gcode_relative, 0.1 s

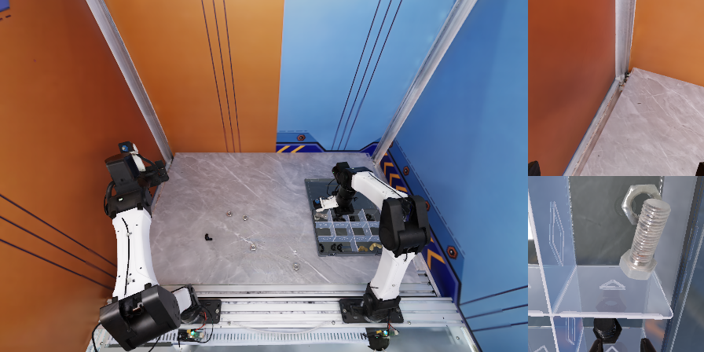R 352 -257 68, 1 -2 -100, 100 3 0, 26. L 359 455 338, 84 34 -43, 38 -93 -1, 95. Camera -123 56 875, 65 0 -76, 0 -100 0

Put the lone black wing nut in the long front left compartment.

T1 G91 G1 X-2.2 Y8.2 Z5.8 A0.9 B-0.5 C-1.2 S26.0
